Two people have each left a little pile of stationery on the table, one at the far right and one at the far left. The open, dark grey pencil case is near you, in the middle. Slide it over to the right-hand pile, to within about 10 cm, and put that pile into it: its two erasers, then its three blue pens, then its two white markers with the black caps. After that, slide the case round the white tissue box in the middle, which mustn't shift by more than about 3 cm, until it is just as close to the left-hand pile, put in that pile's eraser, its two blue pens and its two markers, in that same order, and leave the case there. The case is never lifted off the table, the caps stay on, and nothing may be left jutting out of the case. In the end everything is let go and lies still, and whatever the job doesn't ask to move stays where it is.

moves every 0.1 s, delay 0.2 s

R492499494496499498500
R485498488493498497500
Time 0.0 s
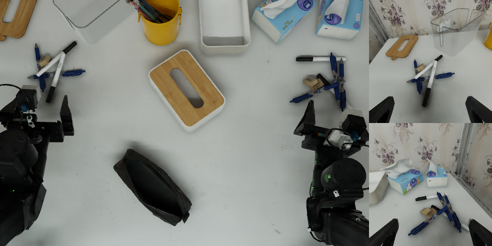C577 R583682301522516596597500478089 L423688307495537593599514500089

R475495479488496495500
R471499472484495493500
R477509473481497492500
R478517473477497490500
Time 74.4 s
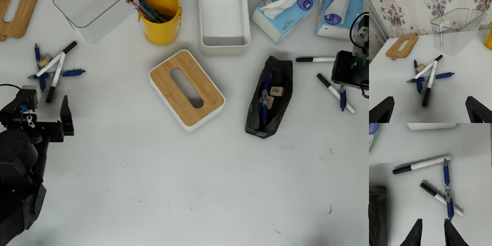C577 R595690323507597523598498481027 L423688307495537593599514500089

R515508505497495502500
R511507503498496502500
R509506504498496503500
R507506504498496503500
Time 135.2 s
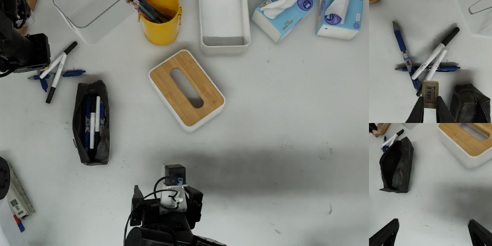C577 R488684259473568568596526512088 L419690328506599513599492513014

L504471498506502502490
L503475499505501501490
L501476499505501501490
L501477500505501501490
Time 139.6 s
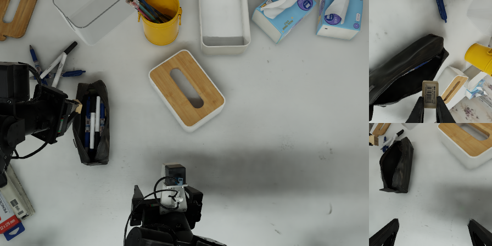C577 R488684259473568568596526512088 L444681298535585540526450583013

L514524500499493492500
L511523502500496495490
L509522503500498497490
L508525501499499498504
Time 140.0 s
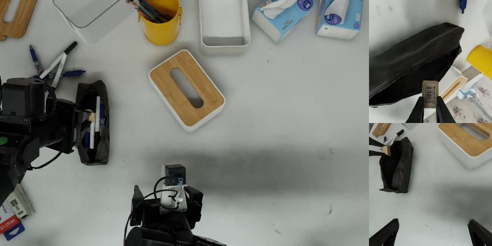C577 R488684259473568568596526512088 L448687297538582542515449585013

L507526499497499498500
L505524498497499499500
L504519497498500499490
L503519496
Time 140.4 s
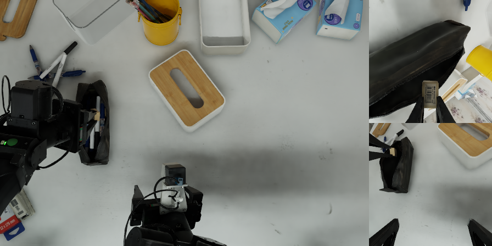C577 R488684259473568568596526512088 L450691298540581543513448585013

L503521496497500500504
L503522495496500500500
L504524495496500500500
L502521494496500500490
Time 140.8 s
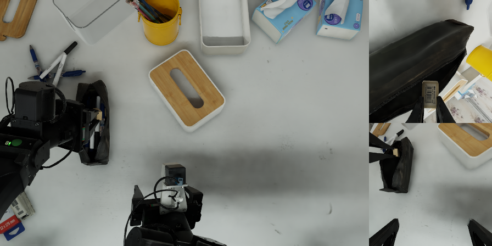C577 R488684259473568568596526512088 L451693299540580544513447584013

L501518494496500501490
L500515494497499501504
L500514494497500501500
L500514493496500500516
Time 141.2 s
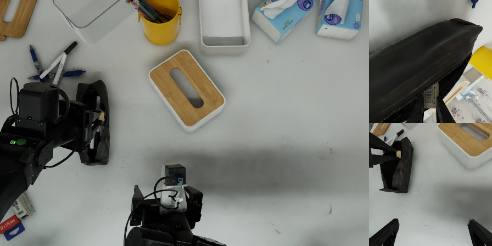C577 R488684259473568568596526512088 L451694299540580544513447584013

L500514493496500500516
L500513494496499500510
L500509495
L500504498
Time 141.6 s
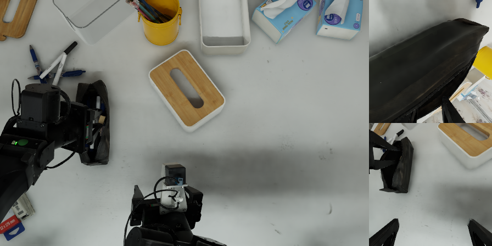C577 R488684259473568568596526512088 L451697298540581542513449585028

hold
hold
hold
hold
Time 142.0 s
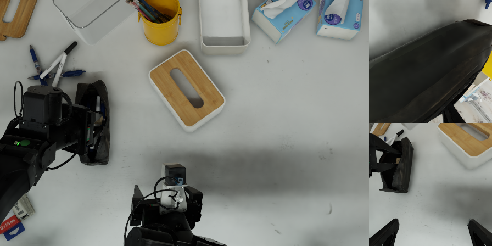C577 R488684259473568568596526512088 L452698297540582542512450586028

hold
hold
hold
hold
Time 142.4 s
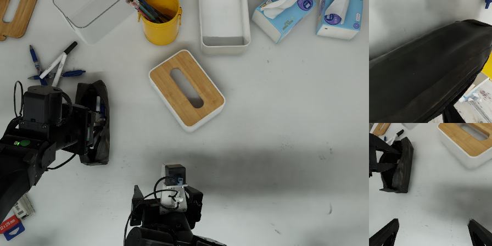C577 R488684259473568568596526512088 L452698297540582542512450586028

hold
L496490497
L492480495
L481466498501503504500
L471452504503506508500
L466456516504512513500
L467471519503516516500
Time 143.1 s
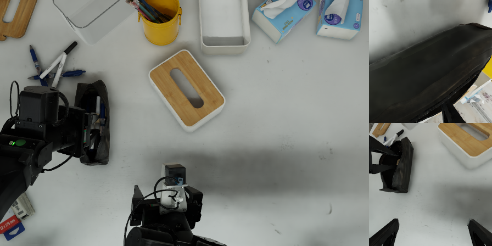C577 R488684259473568568596526512088 L447693297538584540514452587028

L468489519500519519500
L467502518497520521500
L466502519497521522500
L465497522498521522500
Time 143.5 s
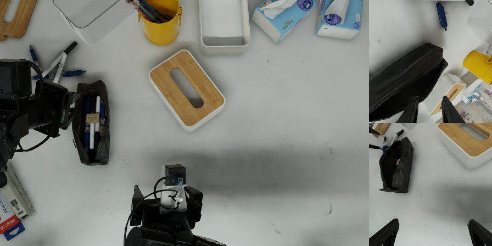C577 R488684259473568568596526512088 L439687306531587538533453582028

L465495523498521521500
L464497522498521521500
L464500521496522521500
L464502520495522521500
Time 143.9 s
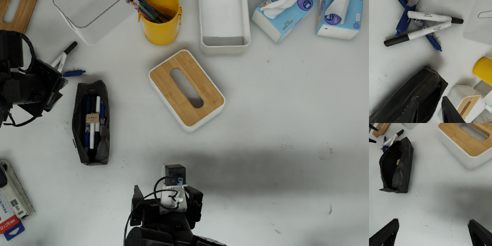C577 R488684259473568568596526512088 L430687316521592533556461573028

L464504521495522520500
L464505519494522520500
L473503510495516515500
L475503509495515513500
